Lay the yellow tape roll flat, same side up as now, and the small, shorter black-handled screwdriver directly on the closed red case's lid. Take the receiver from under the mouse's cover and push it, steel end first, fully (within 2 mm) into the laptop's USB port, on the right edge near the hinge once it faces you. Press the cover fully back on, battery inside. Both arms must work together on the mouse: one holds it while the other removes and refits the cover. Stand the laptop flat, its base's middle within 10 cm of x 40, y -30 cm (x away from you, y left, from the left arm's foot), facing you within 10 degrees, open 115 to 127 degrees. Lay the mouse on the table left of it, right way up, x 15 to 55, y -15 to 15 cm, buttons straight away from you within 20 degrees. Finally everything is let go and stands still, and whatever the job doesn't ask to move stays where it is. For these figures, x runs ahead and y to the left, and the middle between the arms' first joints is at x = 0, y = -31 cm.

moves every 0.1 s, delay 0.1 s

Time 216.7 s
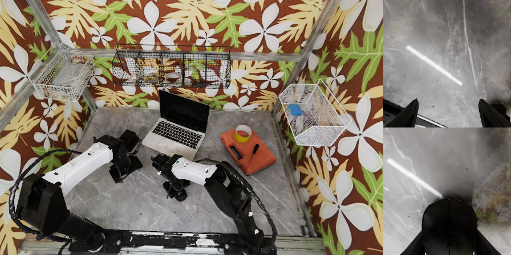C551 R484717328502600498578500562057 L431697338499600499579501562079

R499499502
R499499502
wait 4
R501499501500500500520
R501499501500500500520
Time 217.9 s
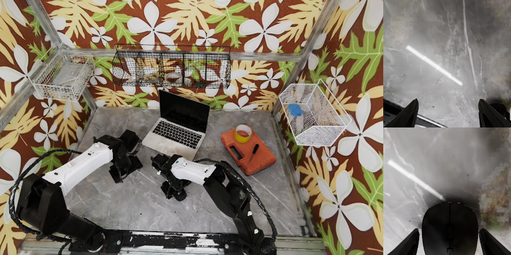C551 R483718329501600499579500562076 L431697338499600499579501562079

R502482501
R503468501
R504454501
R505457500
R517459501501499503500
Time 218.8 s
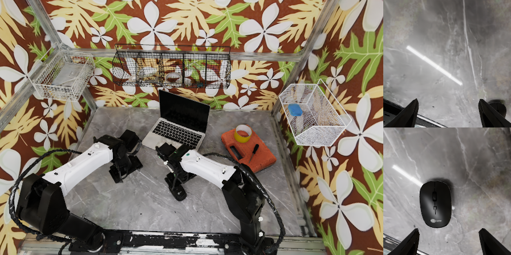C551 R492699334495600504580501560076 L431697338499600499579501562079

R533483499502495506500 L525503496
R539483499503494507500 L535504496
R530482501503495508500 L528503498
R528481502505494509500 L527503500501496499500
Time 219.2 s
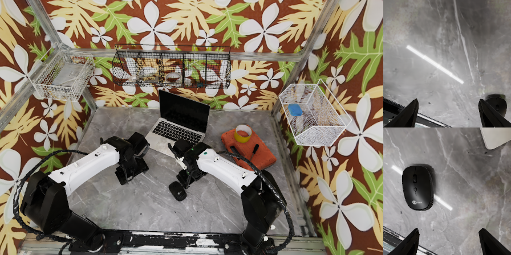C551 R502695334493600506579502561076 L439698336498600498581502558079

R528483500506493509500 L530503499501496499500
R534484498507493509500 L536504498501496499500
R526485499506494508500 L530504498501497499500
R526485500508493508500 L529504499501496499500
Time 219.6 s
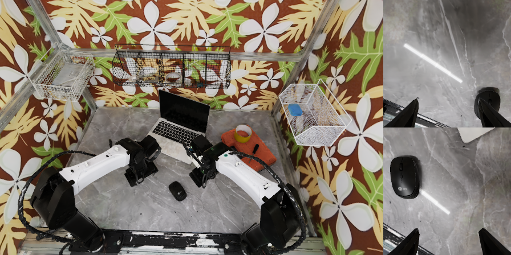C551 R514690335488599512578502562076 L449699334498600499581502558079

R528487499509493508500 L530504499501495499500
R534487496511492507500 L536504499501496499500
R526487498510493507500 L529504498501497499500
R509490499507493505500 L531504497500496499500
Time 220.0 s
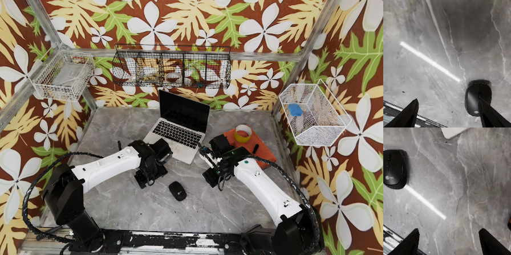C551 R526686334483596520578500563076 L459700333499600499581502558079

R497497499503493504500 L532504497500496500500
R493501498501494504500 L536505497500496500500
R493501498501496504500 L526505496499497500500
R494501498500496504500 L519504496499496500500
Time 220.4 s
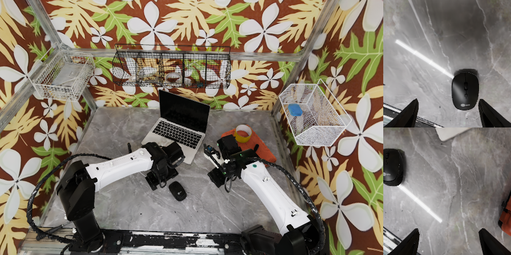C551 R528684335482595524575498566076 L471702331499600500581501558079

R494501498500497504500 L516503498499496500500
R495500498500498503500 L517503498499497500500
R497500499 L515504496
L512504495
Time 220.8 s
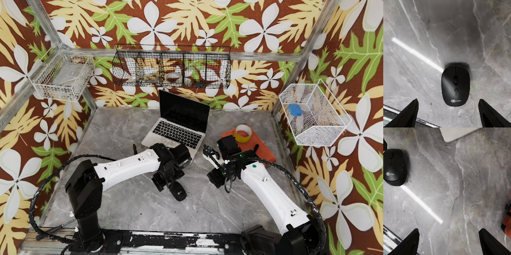C551 R527685334479595523574500567076 L476702332500600501580499560078

L509503496
L508503497
L507503496498498502500
L506504495498498502500
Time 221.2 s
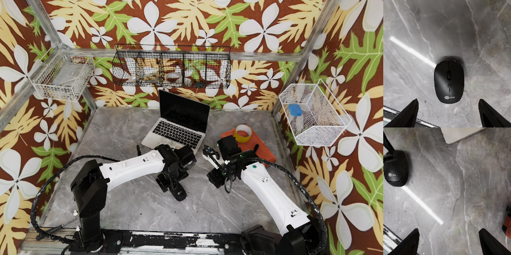C551 R526685334478595523574501568076 L480702331501600501580499560078

L504504495498498502500
L501503496
L499502497
L498502497
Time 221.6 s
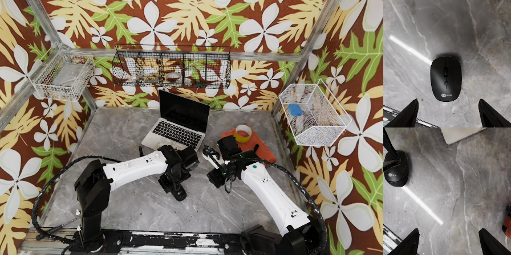C551 R526685334478595523574501568076 L482703331500600501579499561078

L497502497
L497503497
L497503497
L498503497
L499502498
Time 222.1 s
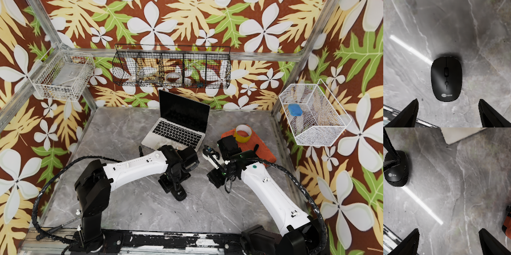C551 R526685334478595523574501568076 L482703330500600500579500561078

hold
hold
hold
hold
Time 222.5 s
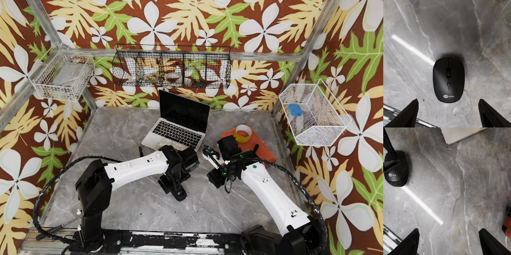C551 R526685334478595523574501568076 L481703330498600500579501562078

L502511499
L503521498
L504528498
L504530498
L504521500
L504516501
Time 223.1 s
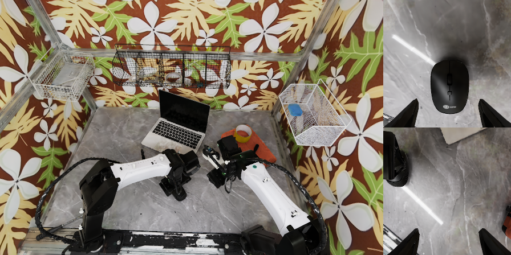C551 R526685334478595523574501568076 L482710329497600499579503561078

L502514501
L501516500
L500516499
L500516500
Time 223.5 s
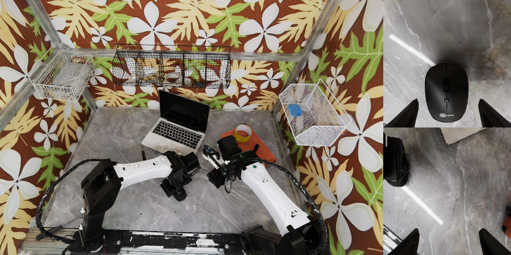C551 R526685334478595523574501568076 L483713329498600499579502562078

L500515499
L500515499
L499512499500499499493
L499509499500499499493
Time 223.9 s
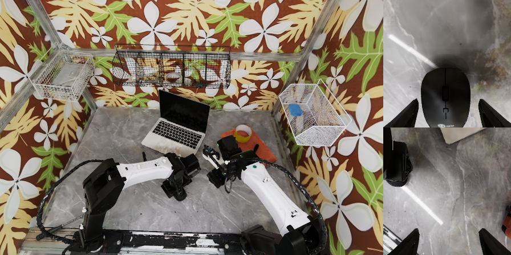C551 R527685334478595523574500568076 L483716329498600500579501562077

L499507499500500499486
L499505500500500500486
L498505499500500500486
L498504499500500500486
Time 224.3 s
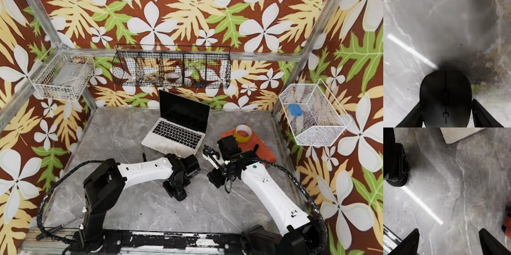C551 R527685334478595523574500568076 L483717329499600500578501562059

L499503500500500500486
L499503500500500500486
L499503500500500500493
L499503500500500500493
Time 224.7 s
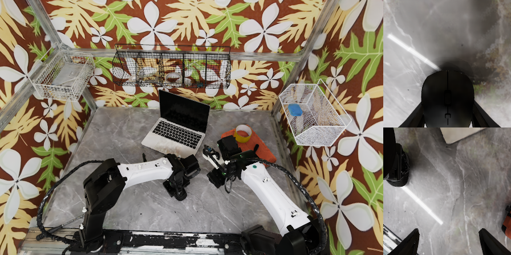C551 R527685334478595523574500568076 L483717329499600500578501562056

L499503500500500500493
L499503500
L499503500
L499503500
L499503499
L499503499
L499503500
L499503499
L500488502501499497490
L502474505501498494490
L504466506502498492490
